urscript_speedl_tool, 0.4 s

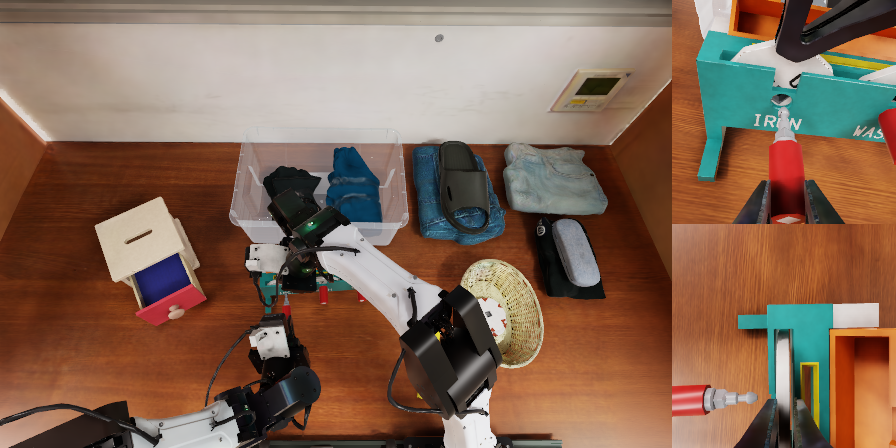R -99 713 255, -40 92 -3, -7 0 100, 6. L -95 746 175, 2 40 92, 98 -20 6, 16. Camera 820, 1 88 47, 100 -1 0

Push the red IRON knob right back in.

speedl(in_tool([-0.005, -0.001, 0.000, 0.00, 0.00, 0.00]), a=5) # right
rq_move(255) # right
speedl(in_tool([0.000, -0.006, 0.019, 0.03, 0.00, 0.02]), a=5) # left
rq_move(252) # left
